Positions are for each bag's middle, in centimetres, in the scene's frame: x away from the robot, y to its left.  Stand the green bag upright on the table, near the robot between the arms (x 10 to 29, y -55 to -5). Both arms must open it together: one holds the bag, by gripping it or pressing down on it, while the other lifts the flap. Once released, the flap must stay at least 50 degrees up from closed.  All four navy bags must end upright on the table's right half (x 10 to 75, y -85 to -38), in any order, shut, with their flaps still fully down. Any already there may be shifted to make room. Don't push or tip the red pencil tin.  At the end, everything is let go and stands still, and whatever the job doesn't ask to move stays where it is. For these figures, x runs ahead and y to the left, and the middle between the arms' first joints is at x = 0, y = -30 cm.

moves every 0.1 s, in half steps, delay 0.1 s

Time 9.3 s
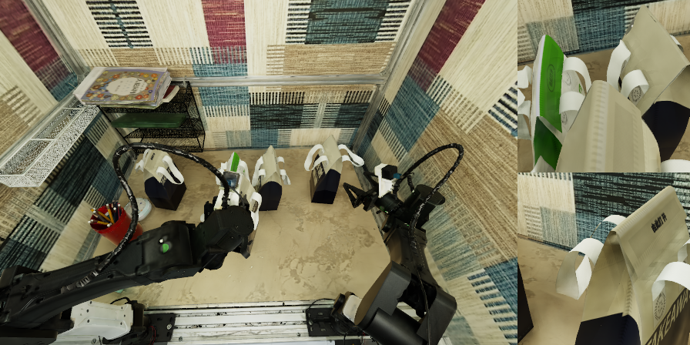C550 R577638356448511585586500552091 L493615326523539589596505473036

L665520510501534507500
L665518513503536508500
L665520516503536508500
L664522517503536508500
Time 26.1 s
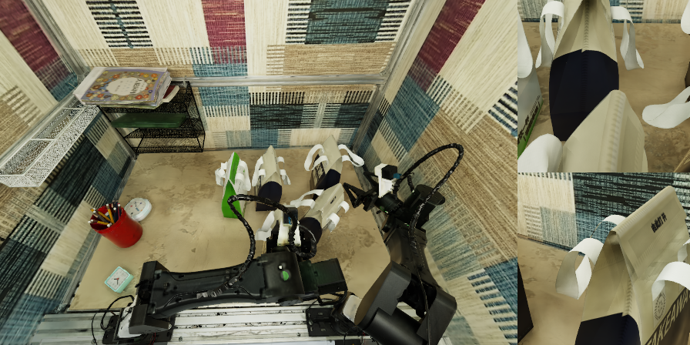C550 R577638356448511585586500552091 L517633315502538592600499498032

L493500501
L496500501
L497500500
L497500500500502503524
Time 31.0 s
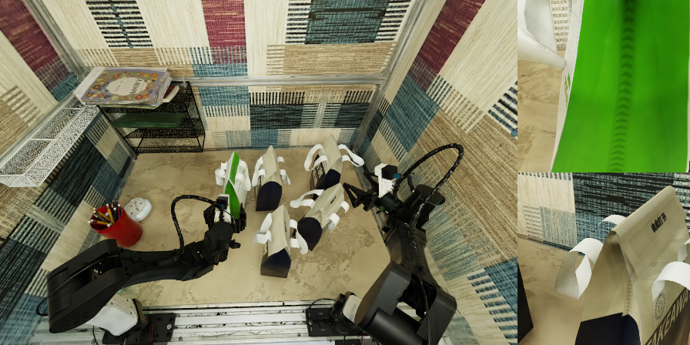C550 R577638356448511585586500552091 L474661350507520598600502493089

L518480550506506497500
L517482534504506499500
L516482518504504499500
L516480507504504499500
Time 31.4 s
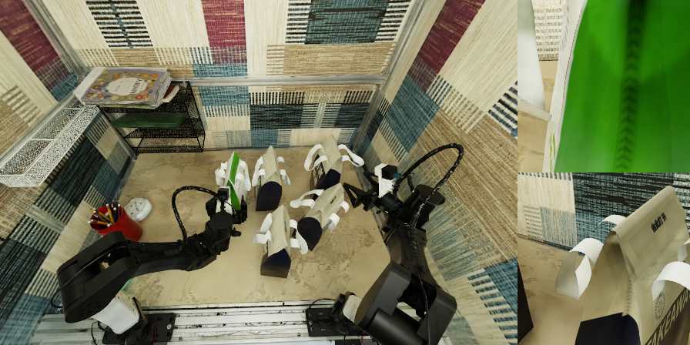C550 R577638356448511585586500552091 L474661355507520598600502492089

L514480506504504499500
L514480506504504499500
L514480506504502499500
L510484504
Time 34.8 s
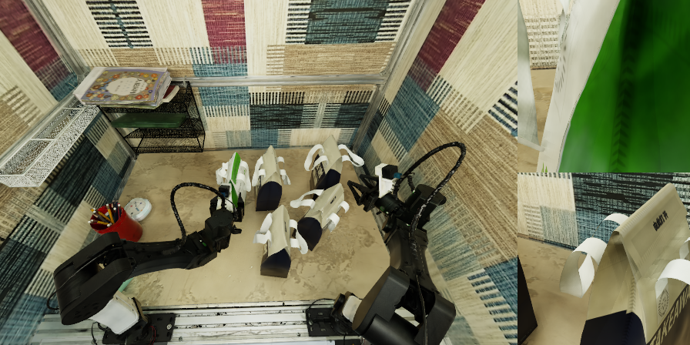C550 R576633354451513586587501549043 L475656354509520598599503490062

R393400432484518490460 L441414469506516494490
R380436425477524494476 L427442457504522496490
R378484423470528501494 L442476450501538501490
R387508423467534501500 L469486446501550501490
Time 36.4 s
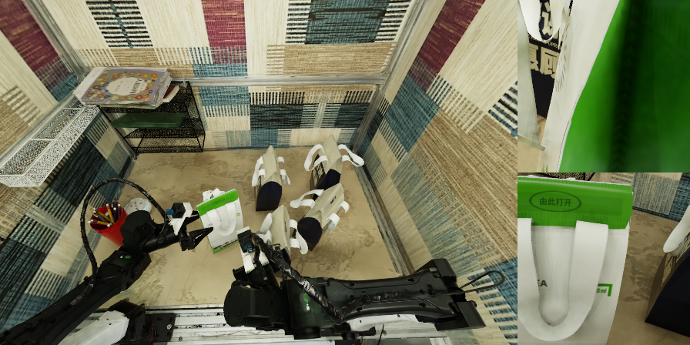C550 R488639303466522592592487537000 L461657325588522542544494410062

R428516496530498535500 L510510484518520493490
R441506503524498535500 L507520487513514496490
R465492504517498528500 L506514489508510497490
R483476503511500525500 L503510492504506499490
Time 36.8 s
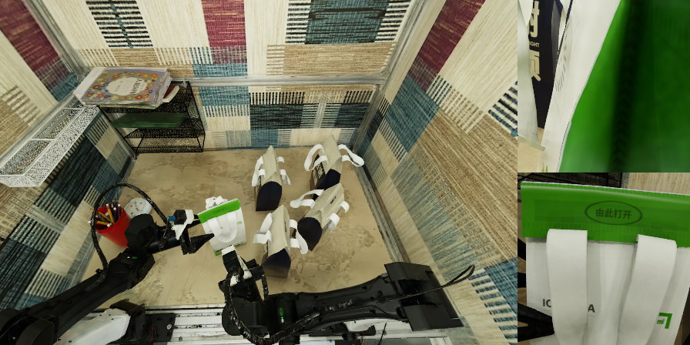C550 R479646303462509592591488539000 L462658324591517538539499408062

R496458504506502523500 L500510492
R500466503503502517500 L500510492
R503482503501502510500 L500510492
R503488503500502506500 L501510493
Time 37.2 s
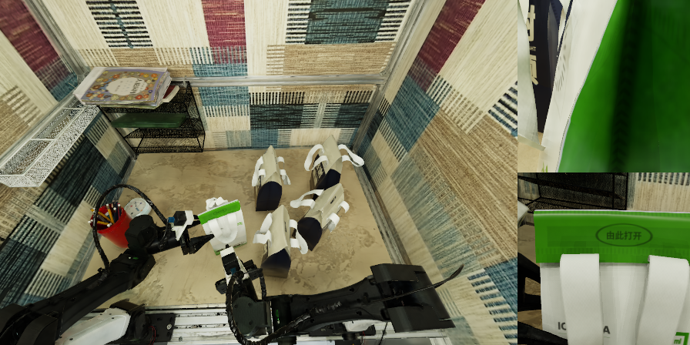C550 R478642303461505592592495539000 L462658324591517538538499408062

R503492503 L500510494
R503496503 L500510494
R501496501 L500510494
R501496501 L499510496
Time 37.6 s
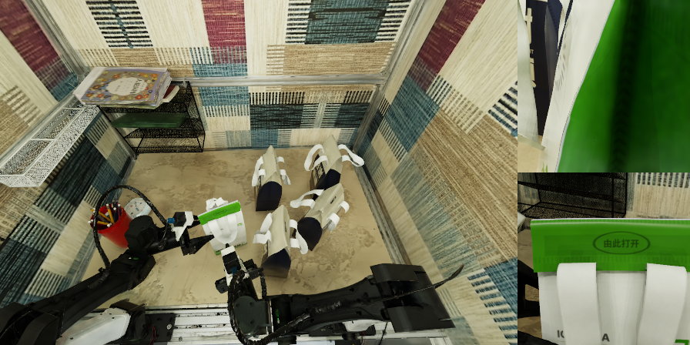C550 R478641303462504592592496538000 L462658324592516537537501407062

L500510497
L500510497
L499510499
L499510499
L499510499
L499510499
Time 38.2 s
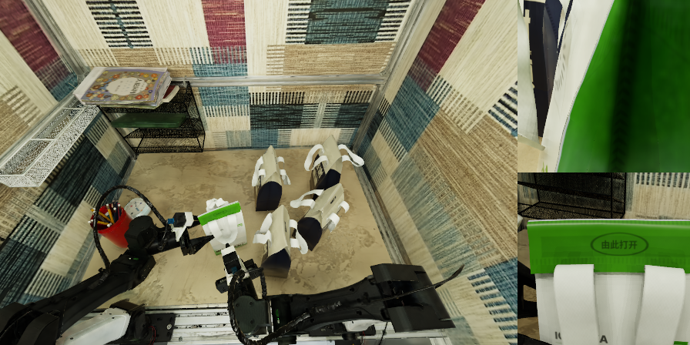C550 R478641303462505592592495538000 L462658323592516537537501407062

L499510499
L499508499
L499506499
L499506499
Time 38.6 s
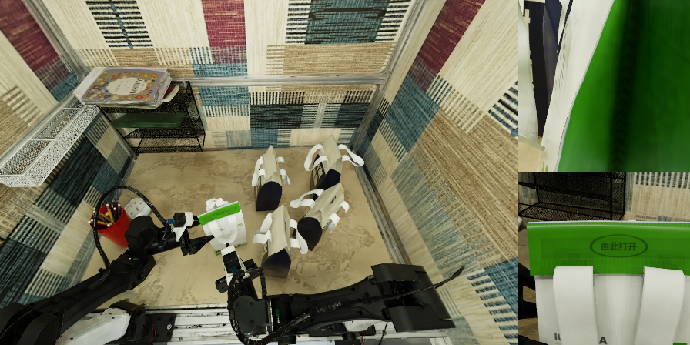C550 R478641303462504592592496538000 L462658323592516537537501407062

L499506499
L499506499
L499506499
L500506500
L500506500
L500506500
L500506500
R482504501497498514500 L500506500
R465508504494494528500 L500506500
R431514513489488551500 L500506500
R404522520483482568500 L500506500
R392516537483478571500 L500506500
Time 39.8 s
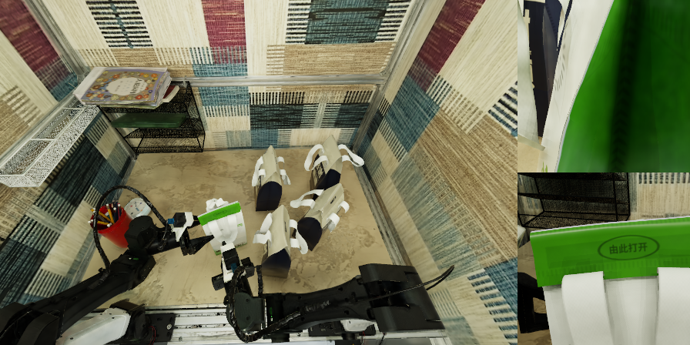C550 R472643306462502592592512538000 L462658323592516537537501407062

R392506548484476569500 L499506499
R415496548490480552500 L499506499
R432496542493482535500 L500506500
R450500532497484520500 L500506500
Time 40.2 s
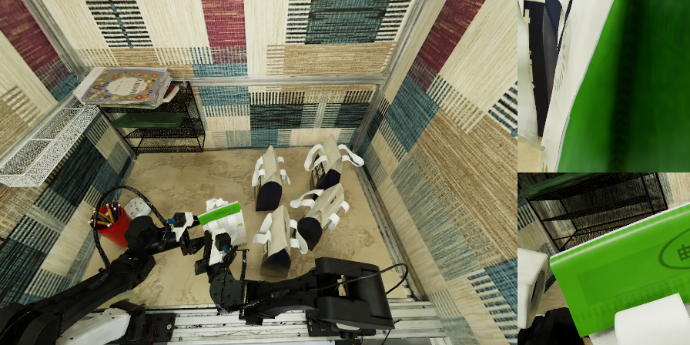C550 R458643316457497590583539540000 L462658324592516537537501407062

R460506528499486510500 L500506500
R469510525503488506500 L500506497
R477510528506490503500 L503504494
R489512528510490504500 L506506492
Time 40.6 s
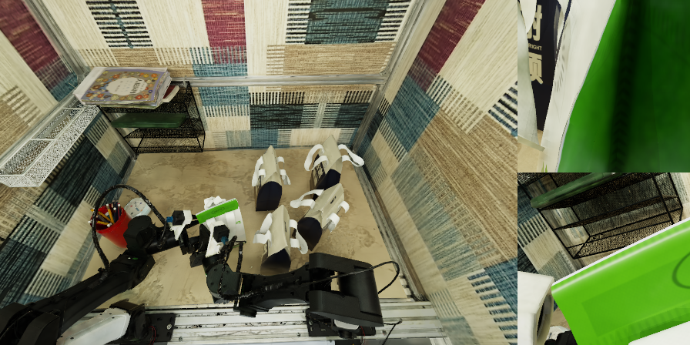C550 R456643319455495589580543542000 L461658325590516540541497409062

R501512530514492506500 L508506489503506503490
R504504524516492504500 L511506486506508503490
R506496520514494503500 L513506482506510503490
R507488518511498500500 L513506482506510503490
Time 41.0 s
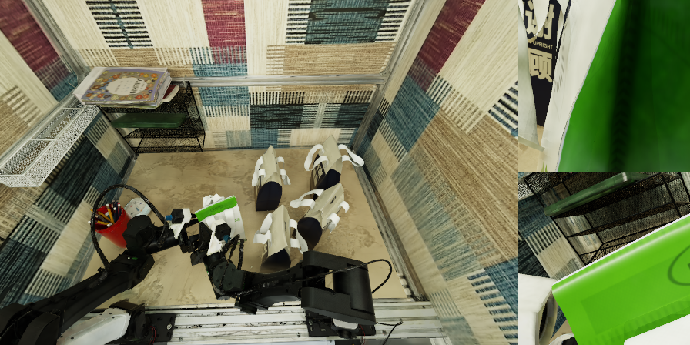C550 R456642319452490587577543547000 L460658326590516541542497409062

R507482518511500500500 L513506482506512503490
R511478511510500501500 L513506482506512503490
R516472504508500503500 L513506482506512503490
R520468497507500504500 L513506482506512503490
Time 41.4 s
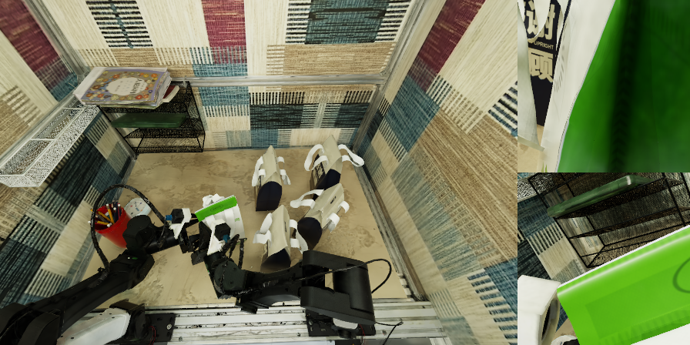C550 R456642319452490587578541547000 L460658326590516541542497409062

R524464493507500504500 L513506482506512503490
R528454489506500506500 L511506483503510503490
R531438486506500508500 L511506486503508503490
R531424489504502510500 L511506486501508501490
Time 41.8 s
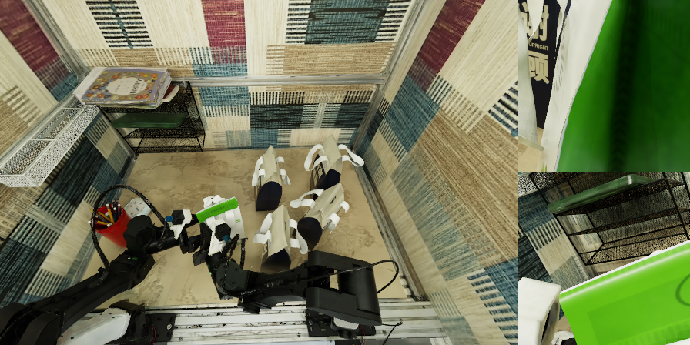C550 R458639318451491587578538549000 L461658325590516540541499409062

R531414494501502513500 L511506486501508501490
R521430496507504499500 L510504487501506501490
R507464496510502479500 L508504489499506501490
R506504472513504451500 L508506489
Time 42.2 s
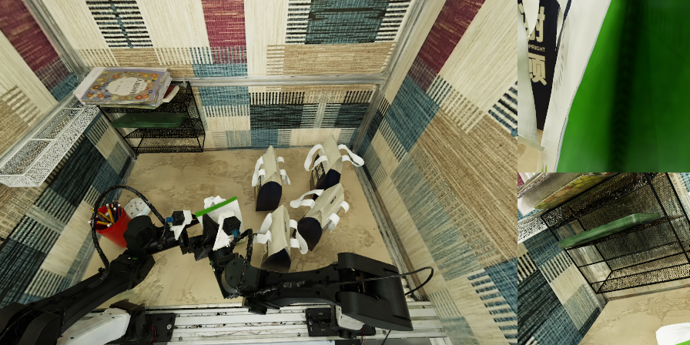C550 R463625318454485588577543547000 L461658325591516539540500408062

R510522448513504431500 L507506490
R518522428514504418500 L507506490
R523528421514502412500 L507506490
R518534451511504429500 L507506490
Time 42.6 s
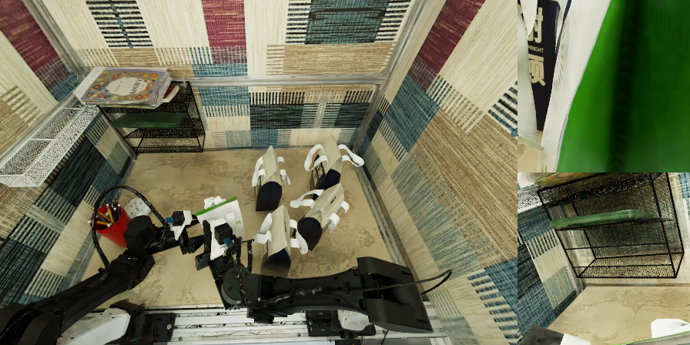C550 R465625309451494587585518549000 L461658325591516539540501408062

R511538477509504449500 L507506490
R503534494506504466500 L507506490
R499524496504502479500 L507506490
R497516497503500486500 L507506490
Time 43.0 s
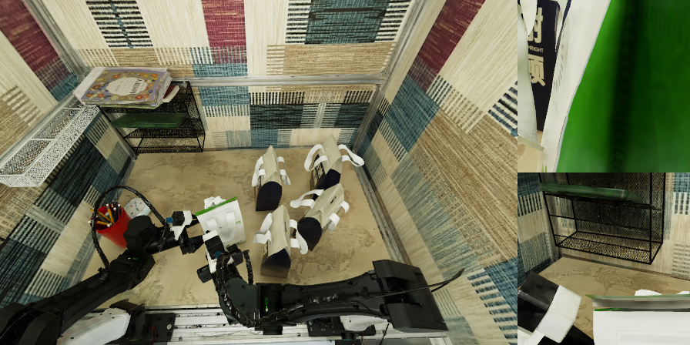C550 R467628306453500588588500547000 L461658325591516539539501408062

R497512497503500492500 L507506490
R496508496501498493500 L507506490
R497508497 L507506490
R496506496 L507506490
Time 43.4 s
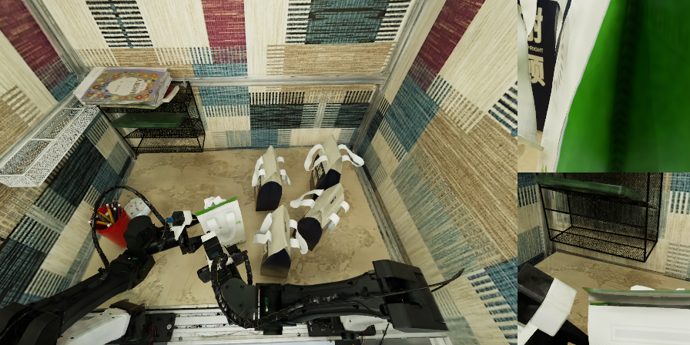C550 R467629306453501588588497547000 L461658325591516539539501408062

R497504497 L507506490
R497504497 L507506490
R497504497 L507506490
R496504499 L507506490
R496504499 L507506490
R497504500 L507506490
R499504499 L507506490
L507506490
R499502499500500500525 L507506490497504500525
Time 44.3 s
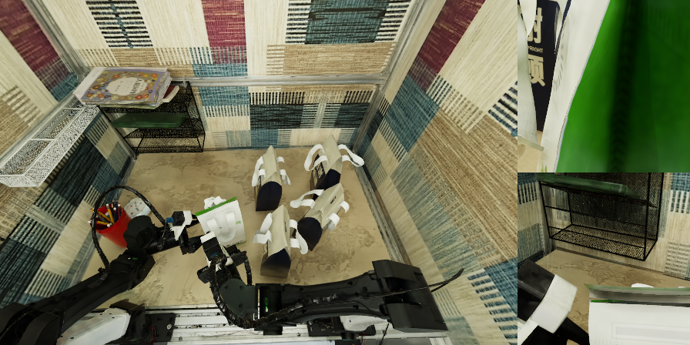C550 R467629306453501588588496547000 L461658325591516539539501408062

R499502499500500500525 L507506490497504500525
R500502500500500500518 L507500493500504500517
L508456511518502496500
L507442518527502493500
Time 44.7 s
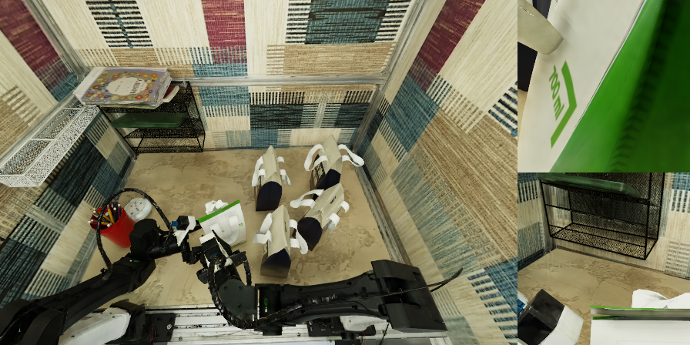C550 R467630306453501588588496547024 L461667321590524535538490408085

L506442520525500492500
R508498489 L477442506524500493500
R514498475 L449444489517500494500
R520500469 L434454479511502497500
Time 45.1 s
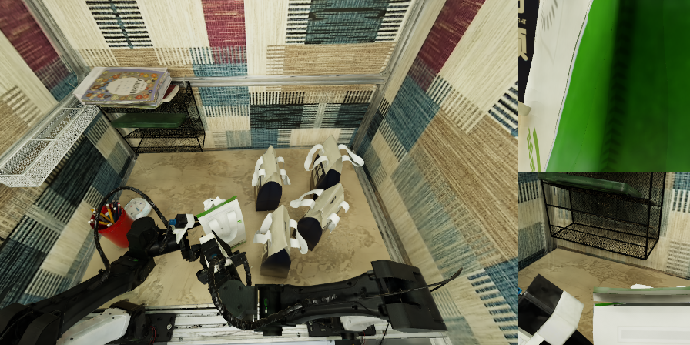C550 R466630304451502587587495549024 L458659322591518538539498408085

R527496470 L438474469
R528490489500506503500 L466498472494510500500
R524486499500508506500 L487512476490510499500
R520490506500508503500 L500512483492508497500
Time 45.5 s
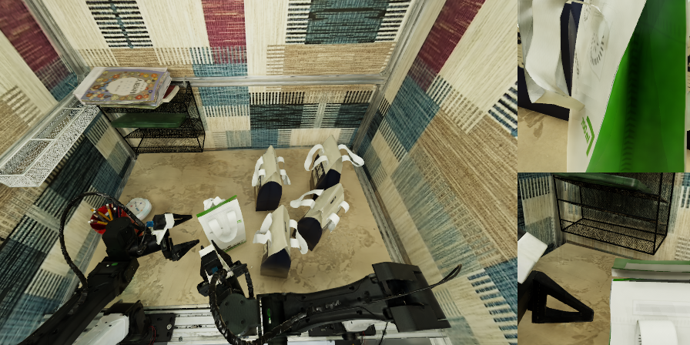C550 R468631300450502587587495550024 L450655320590517539540501408085

R517492506500506503500 L501506490496506499500
R516492504 L500504494
R514492503 L499504496
R511492503
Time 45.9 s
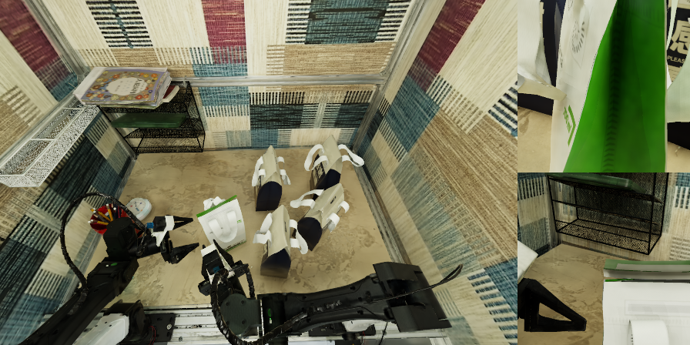C550 R469631300452502588587495548024 L451656318592517536537499407085

R508492503
R504496501
hold
hold
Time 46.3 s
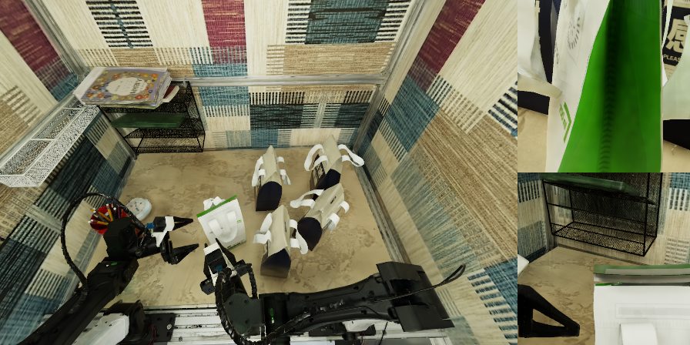C550 R470630300453501588588496547024 L451656318592517536537499407085

hold
hold
hold
hold
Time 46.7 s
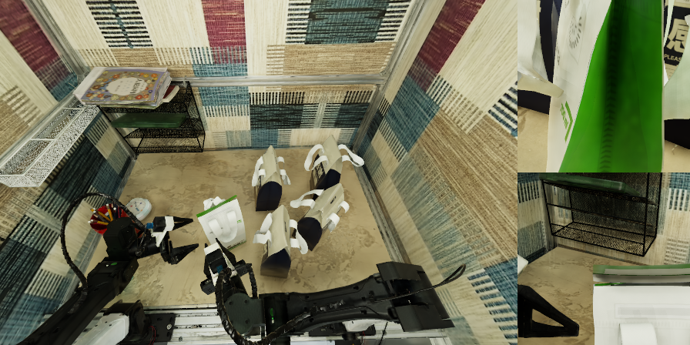C550 R470630300453501588588496547024 L451656318592517536537499407085

hold
hold
hold
hold
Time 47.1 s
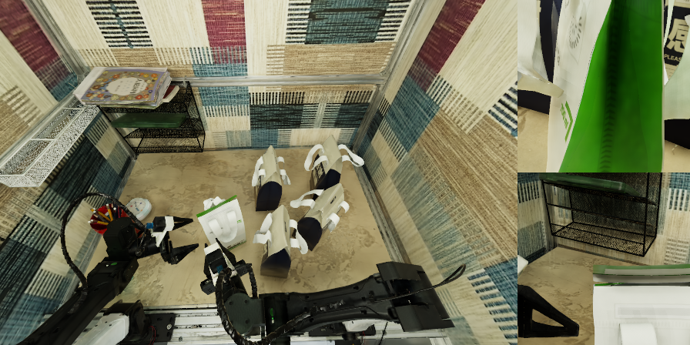C550 R470630300453501588588496547024 L451656318592517536537499407085

hold
hold
hold
hold
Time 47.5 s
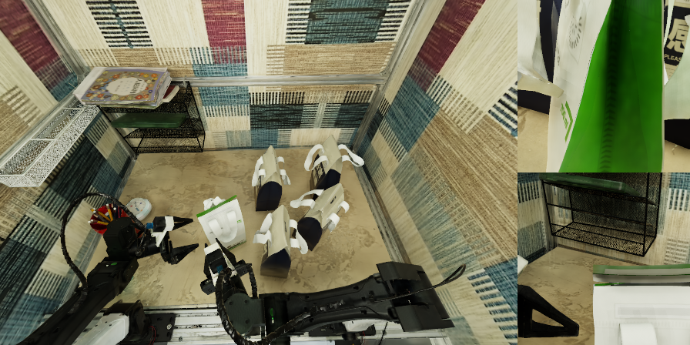C550 R470630300453501588588496547024 L451656318592517536537499407085

done
